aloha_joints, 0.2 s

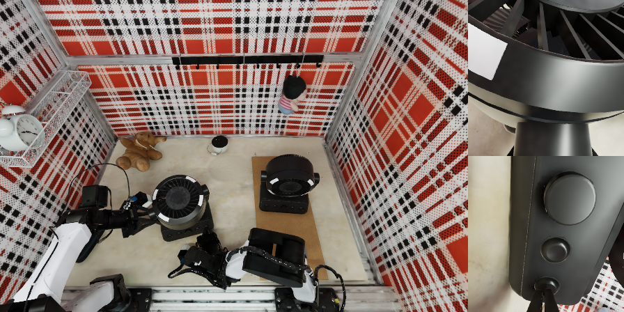R joints 76 111 41 26 52 -62, 225 31 42, 87 22 -43, 37 27 89, 4. L joints 9 60 42 -51 47 62, 227 216 163, 35 -68 -65, -89 -46 1, 35. Camera -109 -80 902, 63 1 -77, 0 -100 -1
[0.158, 1.047, 0.734, -0.899, 0.817, 1.088, 0.37, 1.326, 1.941, 0.710, 0.447, 0.911, -1.076, 0.04]

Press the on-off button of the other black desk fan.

[0.155, 1.047, 0.724, -0.887, 0.812, 1.082, 0.00, 1.304, 1.961, 0.715, 0.501, 0.882, -1.112, 0.03]
